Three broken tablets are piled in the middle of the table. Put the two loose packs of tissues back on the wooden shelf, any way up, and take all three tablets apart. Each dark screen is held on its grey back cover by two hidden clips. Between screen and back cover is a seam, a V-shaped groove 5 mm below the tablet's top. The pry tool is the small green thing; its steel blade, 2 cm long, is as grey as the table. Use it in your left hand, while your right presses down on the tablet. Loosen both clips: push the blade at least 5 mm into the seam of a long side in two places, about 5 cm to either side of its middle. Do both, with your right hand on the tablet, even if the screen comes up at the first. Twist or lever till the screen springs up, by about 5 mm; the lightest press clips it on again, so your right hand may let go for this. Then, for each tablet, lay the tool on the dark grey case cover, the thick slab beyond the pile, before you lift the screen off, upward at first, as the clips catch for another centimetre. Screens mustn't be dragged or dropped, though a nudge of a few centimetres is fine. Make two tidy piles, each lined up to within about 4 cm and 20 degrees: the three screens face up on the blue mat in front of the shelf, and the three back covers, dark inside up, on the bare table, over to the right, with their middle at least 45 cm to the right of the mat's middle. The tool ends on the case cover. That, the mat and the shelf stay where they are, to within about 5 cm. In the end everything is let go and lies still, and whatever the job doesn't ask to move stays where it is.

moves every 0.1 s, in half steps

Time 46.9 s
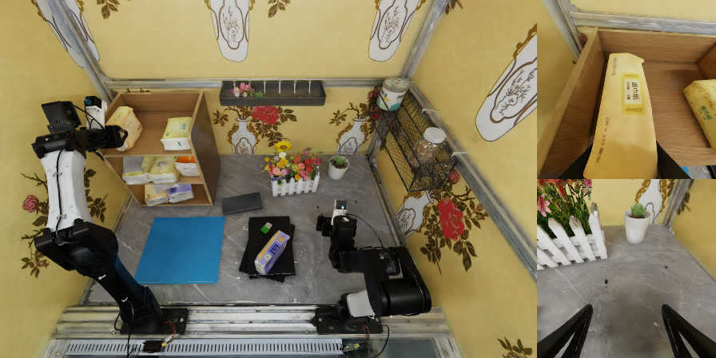C550 R562704375512544589599499487089 L376627409505555583600495498038

L494494529508496511490
L496500528508496511490
L496504528507496510490
L495508524507494510490
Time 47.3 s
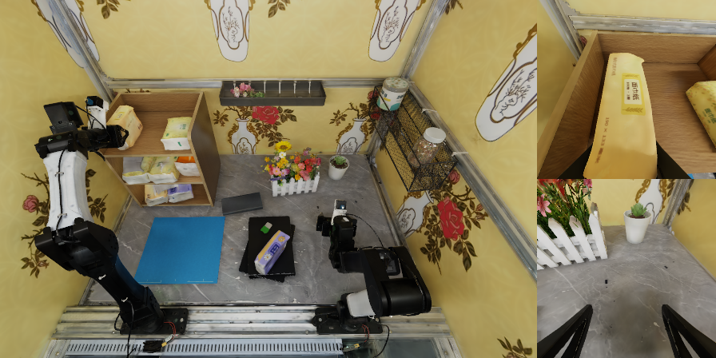C550 R562704375512544589599499487089 L376628410504553584600496497038

L496508518506494508490
L496506515505494506490
L496504515502494506490
L496504515501494504527
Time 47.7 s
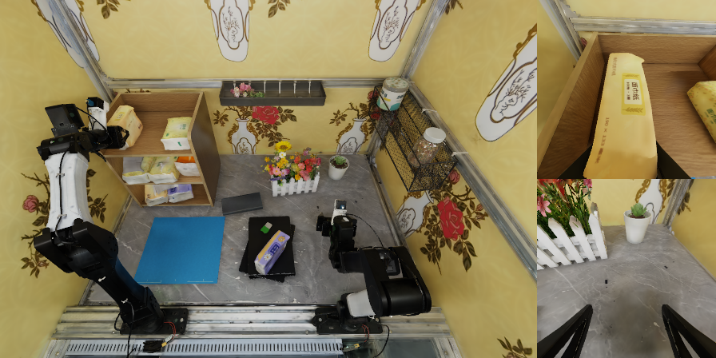C550 R562704375512544589599499487089 L376628410504552585600497497042

L496504515501494504527
L495502516502494506517
L494472522514496509500
L495450521520498510500
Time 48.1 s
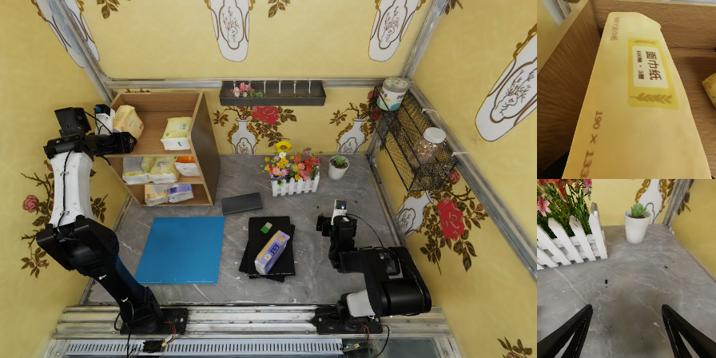C550 R562704375512544589599499487089 L376636410503561579600496500063

L495446516522498509500
L496448515520500507500
L497452512519500506500
L499458508515500504500
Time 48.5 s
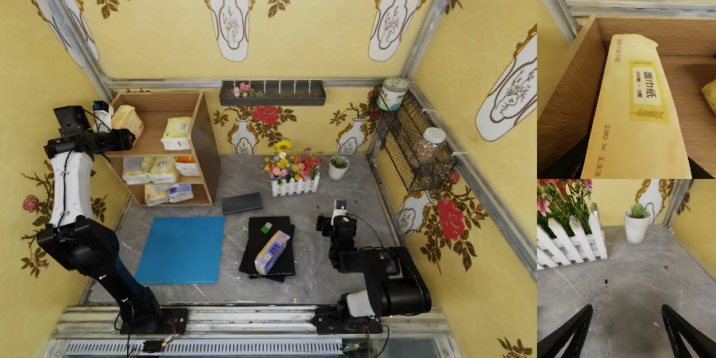C550 R562704375512544589599499487089 L375633412500556583600499500063

L500470503511500502500
L502480499506500501500
L504490495
L504492495
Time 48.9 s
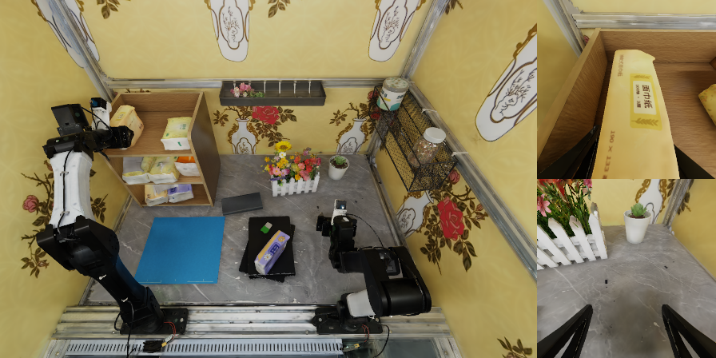C550 R562704375512544589599499487089 L375630413500553585600500501063

L504494495
L504498495
L504502495
L502504496
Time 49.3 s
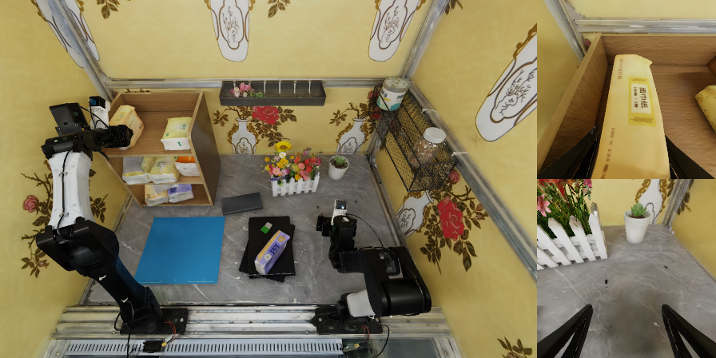C550 R562704375512544589599499487089 L375628412499552586600500501063

L502508499
L502510499
L502510499
L500508500
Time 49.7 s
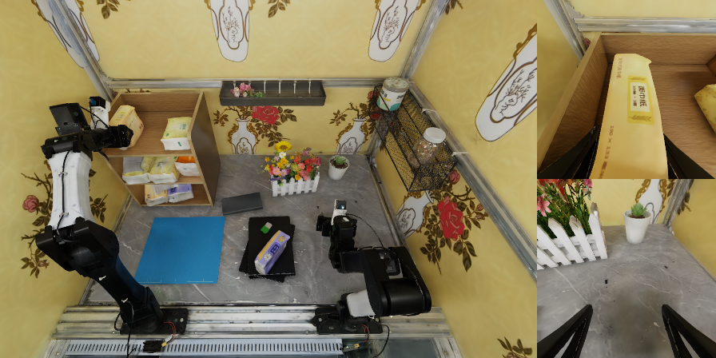C550 R562704375512544589599499487089 L375629412499552585600500501063

L500508500
L500506500
L500506500
L499502471
L499498441
L498494437
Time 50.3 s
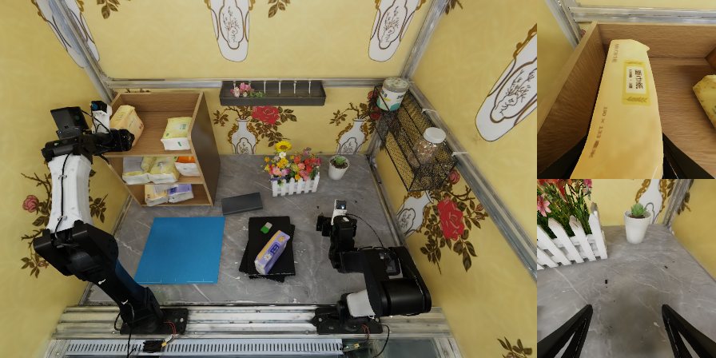C550 R562704375512544589599499487089 L376631407500555584600498501063

L496480426
L492484422505502504500
L492498422
L496504421
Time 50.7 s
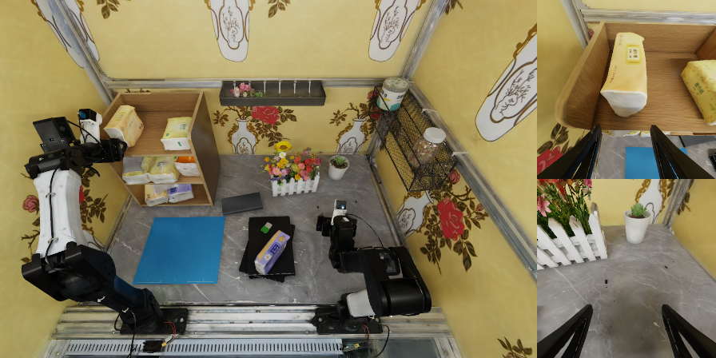C550 R562704375512544589599499487089 L376628394499553585600499502063

L504508420
L509512417
L505508442
L523514453501508502525
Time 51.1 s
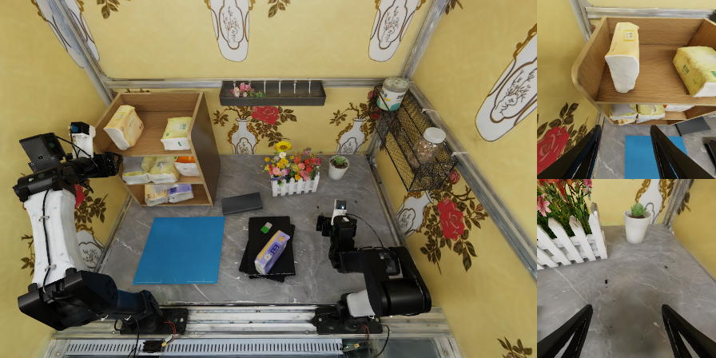C550 R562704375512544589599499487089 L377629382499552585600499502063

L539528459500512500525
L555540453497514500514
L541520468501512502500
L551514478504514502500
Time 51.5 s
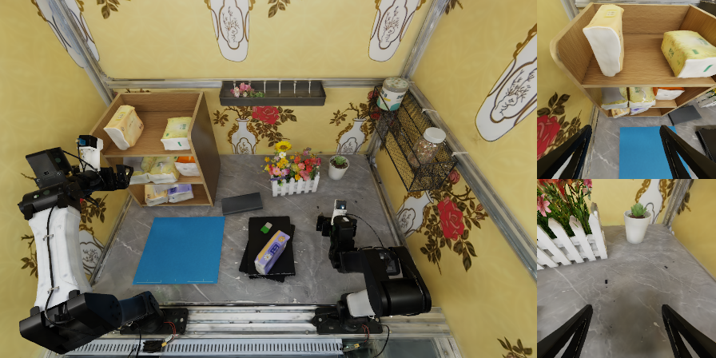C550 R562704375512544589599499487089 L385633374503553585600499497088

L559524482502516503500
L572538480501516502500
L551524488501510502500
L545518487504506502500
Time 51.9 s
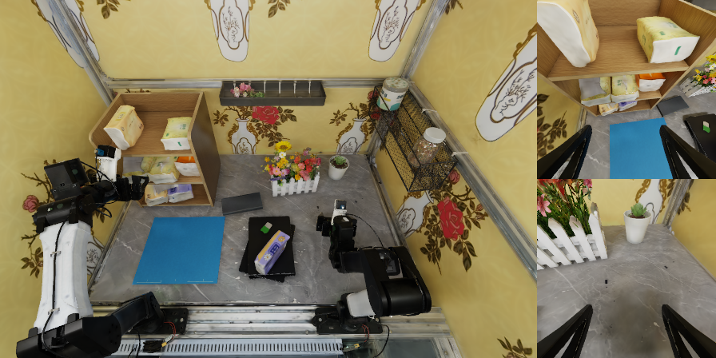C550 R562704375512544589599499487089 L397637369512553584599498487088

L546522489504506502500
L560536481501508502500
L539524489
L537520490502502503500
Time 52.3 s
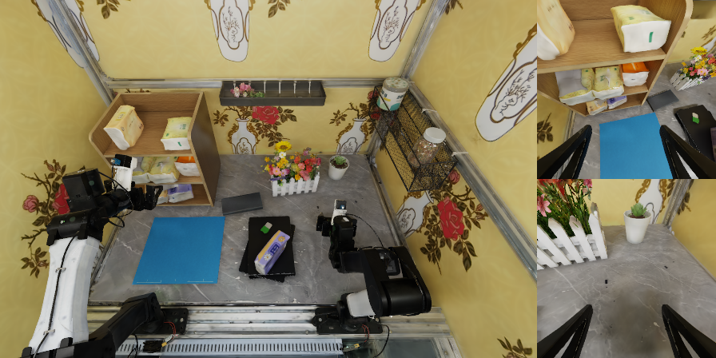C550 R562704375512544589599499487089 L407642365518553583598498480088

L543522491504502502500
L560532483502504503500
L539522489
L534520492504498502500
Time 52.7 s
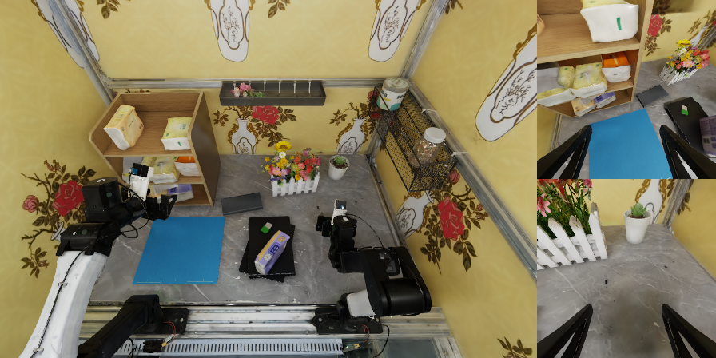C550 R562704375512544589599499487089 L418646360524553581596499473088

L540524493503498500500
L555534487501502502500
L537522493
L534520495504496502500
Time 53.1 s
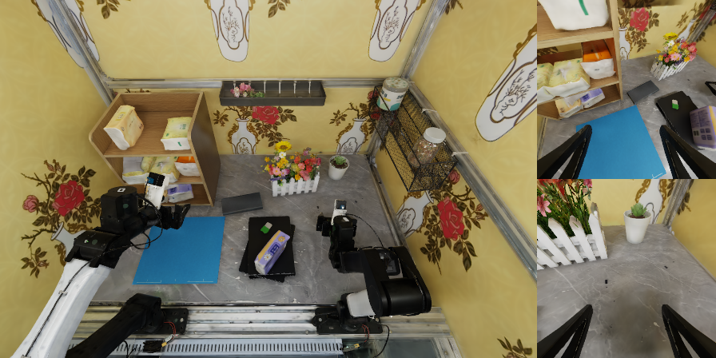C550 R562704375512544589599499487089 L428651356529554579594499467088

L541522495506496501500
L559530486503502500500
L536520496
L532518499504494499500
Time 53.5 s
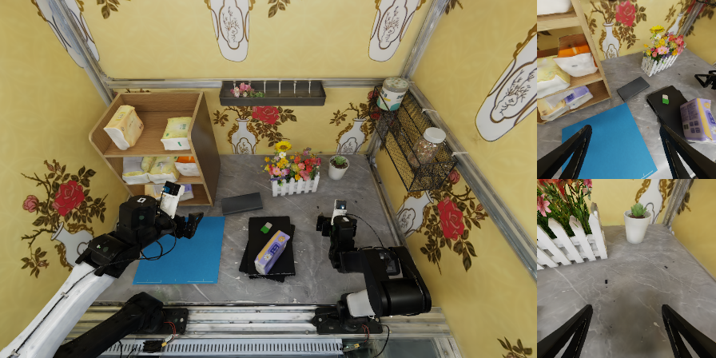C550 R562704375512544589599499487089 L438655352534555577592499460088

L540520498507494500500
L561530488506500501500
L539520496506496501500
L536518501506492498500
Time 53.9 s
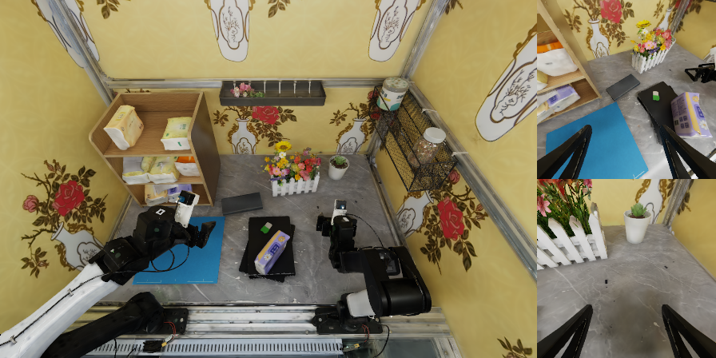C550 R562704375512544589599499487089 L448660347538554575589500455088

L544520500506494498500
L563530491504500499500
L543522498
L543524501504494499500
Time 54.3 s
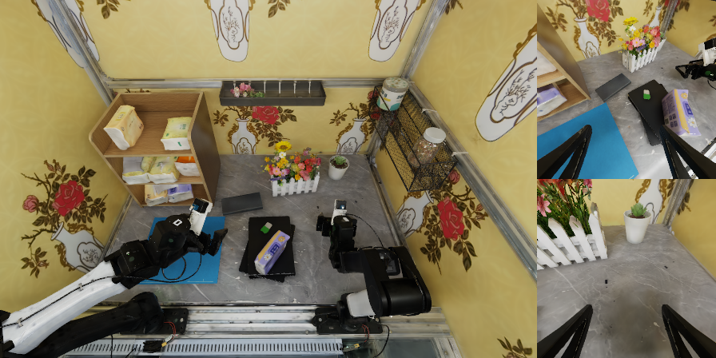C550 R562704375512544589599499487089 L457663344542554573587499450088

L550524498504496499500
L566526489506500498500
L548522497504496499500
L546524499506496498500
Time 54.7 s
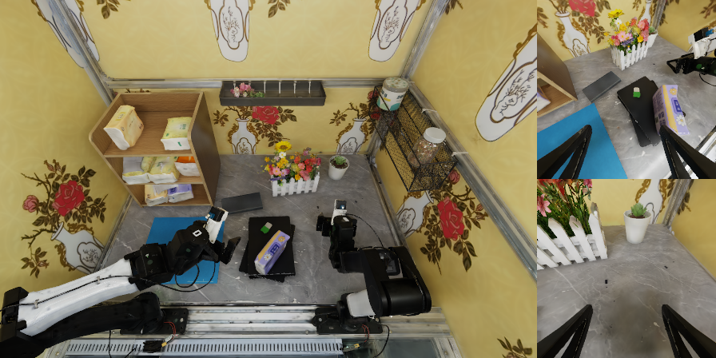C550 R562704375512544589599499487089 L467669340545555570584500446088

L552522497506496498500
L566530489506500498500
L550524493
L549522496505498496500
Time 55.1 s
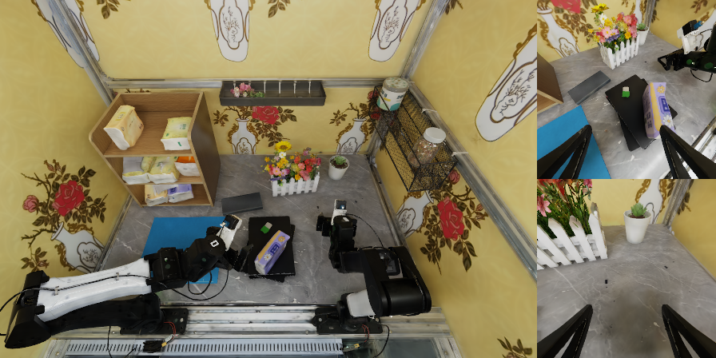C550 R562704375512544589599499487089 L477673336548555568582500442088

L554522495505498496500
L566530489506502498500
L551524492
L545512497506498495500
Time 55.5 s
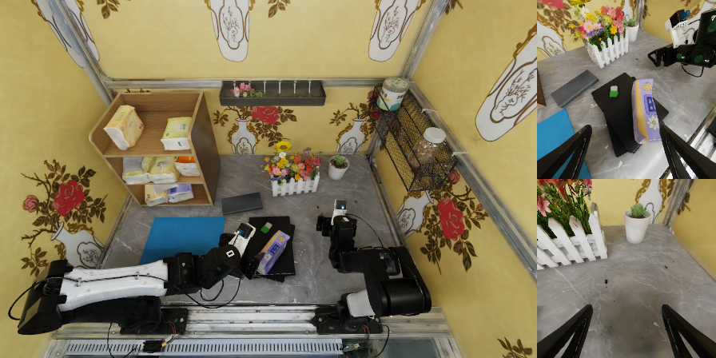C550 R562704375512544589599499487089 L486678332551555566579501438088

L538506502506498495500
L538508502505498496500
L536508501
L531500505505496496500
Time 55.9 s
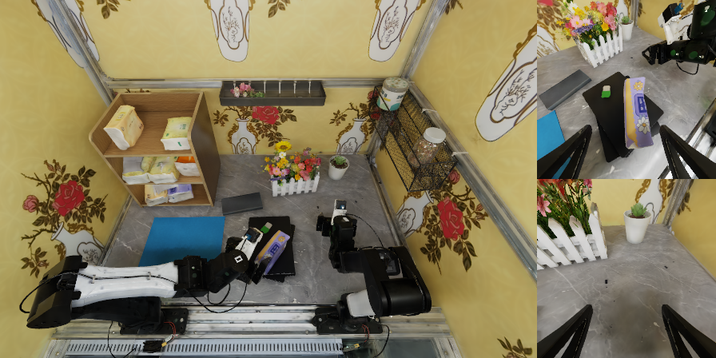C550 R562704375512544589599499487089 L491682330553556564577501436088

L528494507506496495500
L523492508506496495500
L523494508506496495500
L525496507505496496500
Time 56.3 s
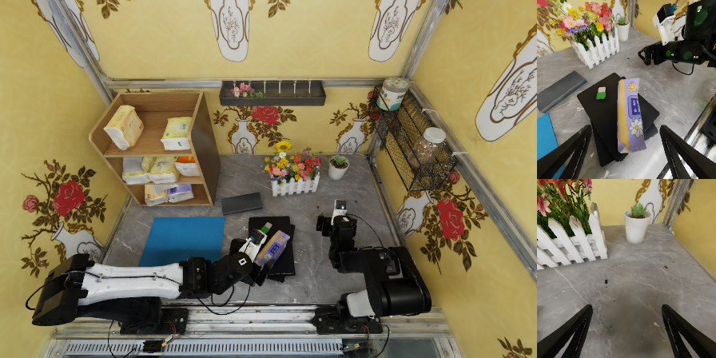C550 R562704375512544589599499487089 L494682329554555564576500435088

L523496508505496496500
L519494509506496498500
L513494511506494498500
L508492511506494498500
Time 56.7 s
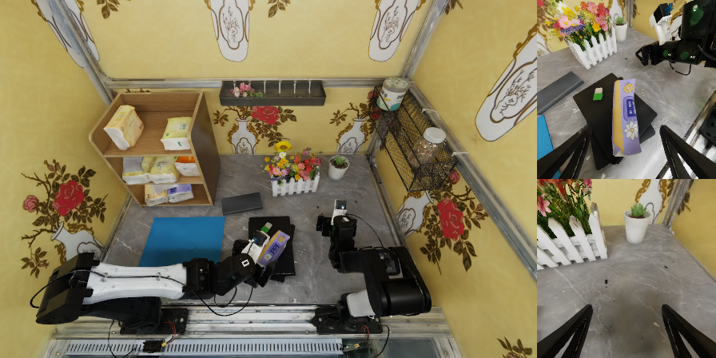C550 R562704375512544589599499487089 L495683328555555563575500434088

L508492511506494498500
L507492512504494499500
L505494511504494499500
L504496509504494499500
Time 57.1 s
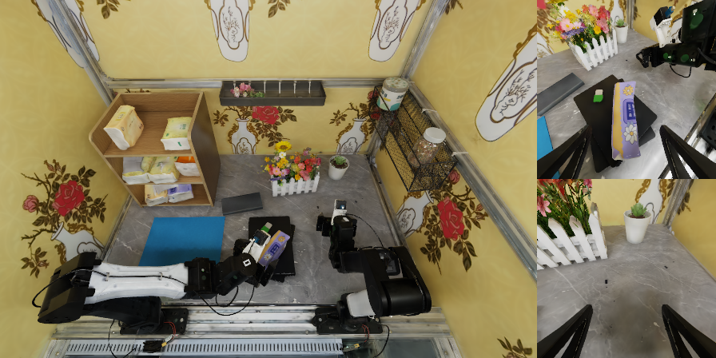C550 R562704375512544589599499487089 L496682329555553565576500435088

L500498507
hold
hold
hold
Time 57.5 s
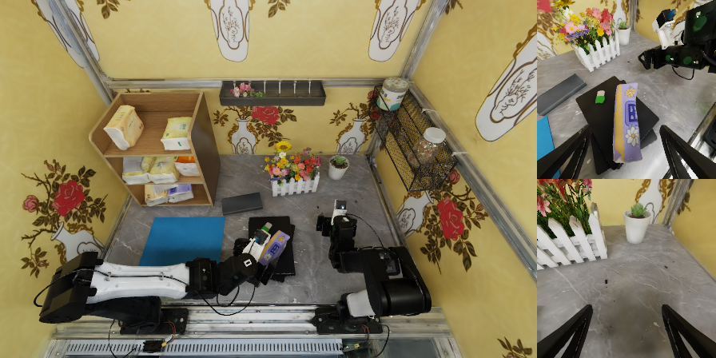C550 R562704375512544589599499487089 L496682330553552566577501437088

hold
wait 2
L504524502500504500500
L508548507500508500500
L506568508498508501500
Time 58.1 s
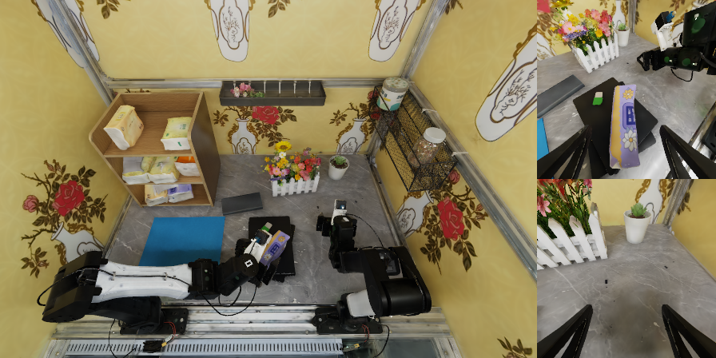C550 R562704375512544589599499487089 L498684330555551566577500436088

L502578506498508504500
L501552504498506501500
L502540503
L502536503
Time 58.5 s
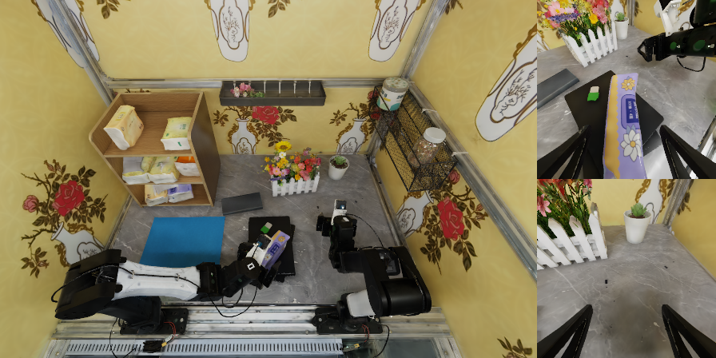C550 R562704375512544589599499487089 L498692331555552566576500436088

L500544503
L496540501
L496534501
L494528502
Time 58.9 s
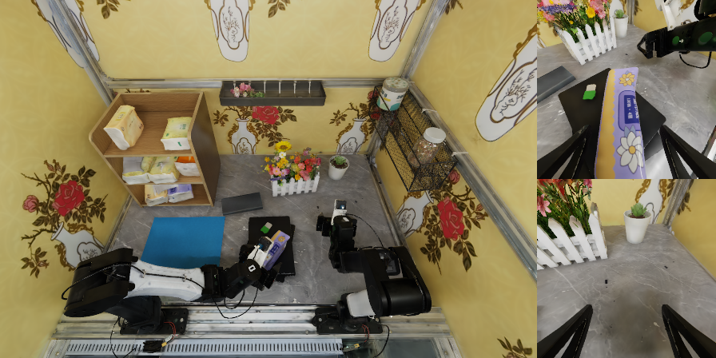C550 R562704375512544589599499487089 L499696331556551566576500435088

L494532502
L491536502498504504500
L491536502498504504500
L490536500498504504500
